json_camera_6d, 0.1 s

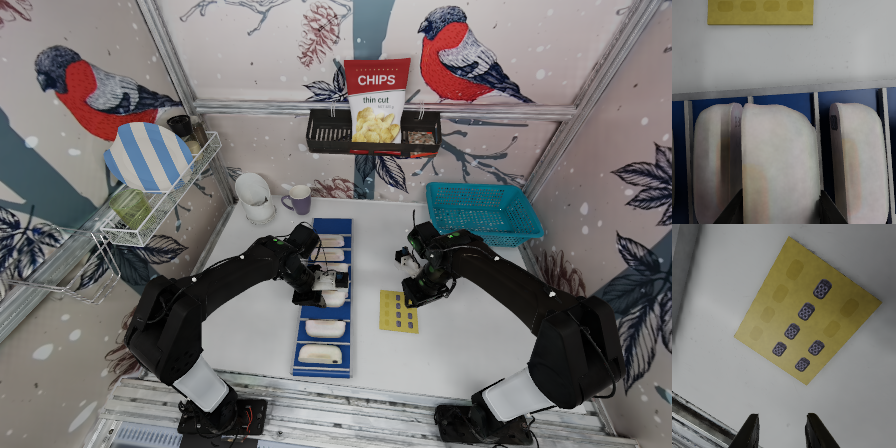R 204 207 732, -17 68 72, 90 -19 40, 26. L -36 204 762, 46 61 64, -11 75 -65, 38. Camera 802, -3 -68 -73
{"right": {"position": [0.204, 0.207, 0.732], "rotation": [-0.404, -0.712, 0.574, 0.898, -0.190, 0.397], "gripper": 0.026}, "left": {"position": [-0.036, 0.204, 0.762], "rotation": [0.880, -0.233, -0.414, -0.105, 0.754, -0.648], "gripper": 0.038}}

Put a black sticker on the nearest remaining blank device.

{"right": {"position": [0.219, 0.228, 0.771], "rotation": [0.011, -0.736, 0.677, 1.000, 0.019, 0.004], "gripper": 0.026}, "left": {"position": [-0.038, 0.217, 0.776], "rotation": [0.896, -0.267, -0.353, -0.057, 0.722, -0.690], "gripper": 0.026}}
